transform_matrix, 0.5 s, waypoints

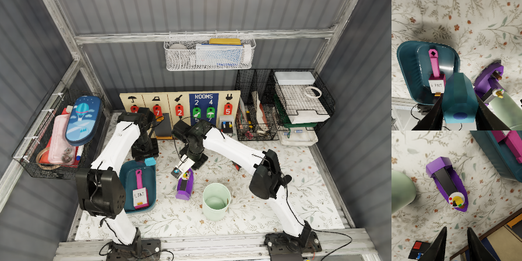R 289 77 139, -1 18 -98, 66 74 13, 32. L 318 249 165, -1 -1 -100, 20 -98 1, 42. Camera -112 57 900, 61 -1 -79, -4 -100 -2
right matrix: -0.749 0.662 -0.009 0.289 0.650 0.738 0.178 0.077 0.125 0.128 -0.984 0.139; gripper: 0.032
left matrix: 0.979 0.202 -0.006 0.318 0.202 -0.979 -0.009 0.249 -0.008 0.008 -1.000 0.165; gripper: 0.042

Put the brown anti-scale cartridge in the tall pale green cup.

right matrix: -0.439 0.852 -0.287 0.327 0.686 0.523 0.505 0.071 0.580 0.025 -0.814 0.103; gripper: 0.030
left matrix: 0.980 0.197 -0.006 0.316 0.197 -0.980 -0.009 0.250 -0.007 0.008 -1.000 0.166; gripper: 0.000
